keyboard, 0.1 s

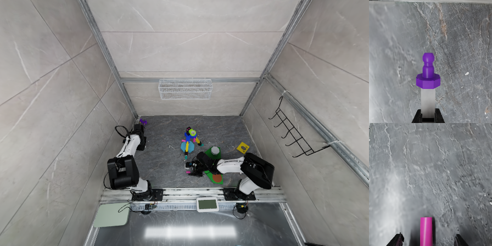R 45 875 272, -70 71 1, 1 -1 100, 54. L -335 789 430, -25 94 21, 6 -20 98, 12. Camera 910, 0 76 65, 100 0 0

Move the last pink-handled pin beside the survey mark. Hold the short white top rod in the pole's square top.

R> d7 r10 w6 i1 L> d6 r2 w2 i1 e3 x12
